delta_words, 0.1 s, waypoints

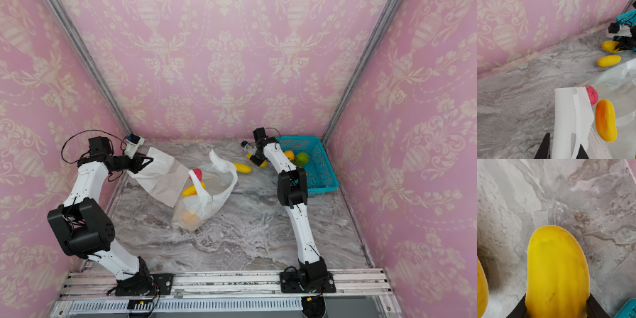R 103 846 685, -9 92 38, 62 -25 75, 41. L -386 660 541, 55 55 62, 79 -12 -60, 17. Camera 880, 0 77 63, 100 0 0

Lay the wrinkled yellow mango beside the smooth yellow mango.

R left 2 up 2 near 2 tipaway 0 close 6 L up 1 tipnear 1 close 5
